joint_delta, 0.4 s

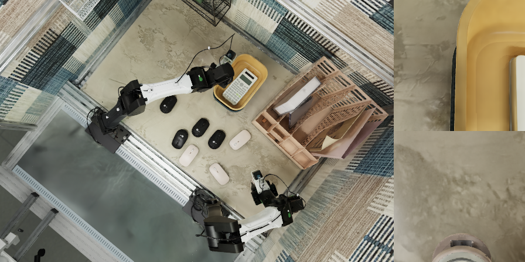R joints -40 87 57 -66 -27 -105, 220 -393 94, 21 40 -89, 89 -46 0, 35. L joints -33 132 116 -35 -16 -29, 528 19 119, 65 -9 -76, -1 -99 11, 5. Camera 202 -97 1187, 3 5 -100, 62 -79 -2

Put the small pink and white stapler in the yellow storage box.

R497492517465499496485 L499504502496499499495
